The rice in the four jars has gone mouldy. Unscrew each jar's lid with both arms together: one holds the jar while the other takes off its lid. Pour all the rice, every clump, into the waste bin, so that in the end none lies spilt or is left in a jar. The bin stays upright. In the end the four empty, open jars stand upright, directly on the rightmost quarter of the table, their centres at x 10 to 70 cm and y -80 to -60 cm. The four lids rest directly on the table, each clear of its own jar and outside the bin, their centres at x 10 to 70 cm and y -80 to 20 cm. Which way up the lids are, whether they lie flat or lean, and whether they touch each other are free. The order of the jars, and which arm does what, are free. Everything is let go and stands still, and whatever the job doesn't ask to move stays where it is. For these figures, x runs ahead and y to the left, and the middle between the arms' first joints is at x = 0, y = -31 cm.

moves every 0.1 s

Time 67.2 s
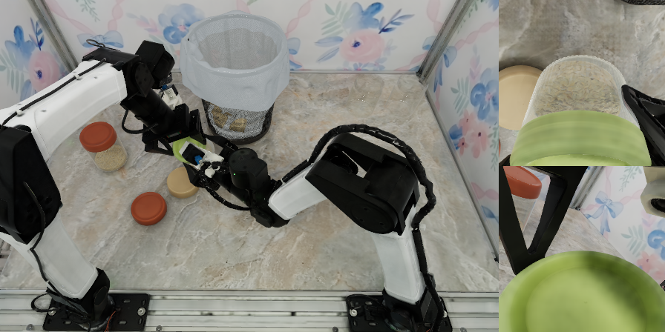C556 R465654367430512570557451565078 L464648362537593506592463509082

L502498501496491496490
L503497502493482492490
L505496503489469486490
L505496503486460482490
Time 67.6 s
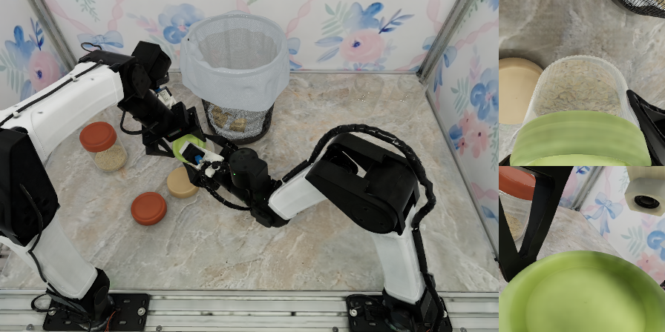C556 R464654367429511570557451566078 L465648361541591508586458528082

L505495504483455479490
L506494506482452478490
L507494507482452477490
L506494508482451477490
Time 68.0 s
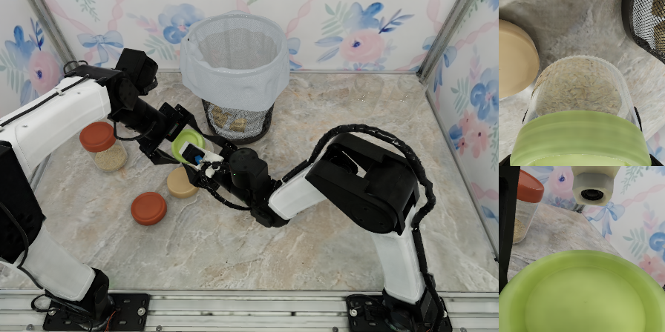C556 R464653366429511569557451566078 L465648360552584516556453568082

L505494508482454478490
R501501501 L505494508483456479490
L504495507485464482490
L504496505488470484490
